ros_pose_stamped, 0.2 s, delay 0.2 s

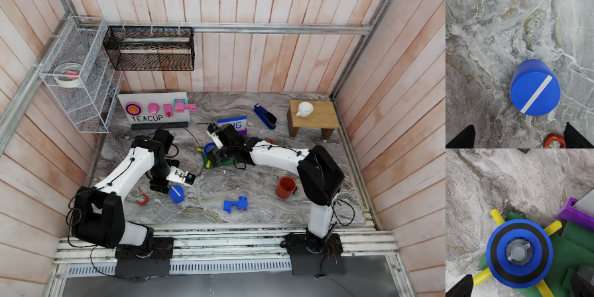R 354 39 95, 50 39 -77, 63 -78 1, 93. L 215 219 97, 1 -14 -99, -96 28 -5, 81. Camera -180 50 950, 54 -3 -84, -3 -100 2
right_pose: {position: {x: 0.3541, y: 0.0394, z: 0.0949}, orientation: {x: -0.887, y: -0.314, z: -0.320, w: 0.109}}
right_gripper: {position: 0.0927}
left_pose: {position: {x: 0.2154, y: 0.2190, z: 0.0969}, orientation: {x: 0.596, y: -0.800, z: 0.060, w: 0.039}}
left_gripper: {position: 0.0807}

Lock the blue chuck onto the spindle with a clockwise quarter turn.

right_pose: {position: {x: 0.3540, y: 0.0393, z: 0.0946}, orientation: {x: -0.887, y: -0.314, z: -0.319, w: 0.109}}
right_gripper: {position: 0.0935}
left_pose: {position: {x: 0.2016, y: 0.2154, z: 0.0945}, orientation: {x: 0.584, y: -0.807, z: 0.043, w: 0.071}}
left_gripper: {position: 0.0795}
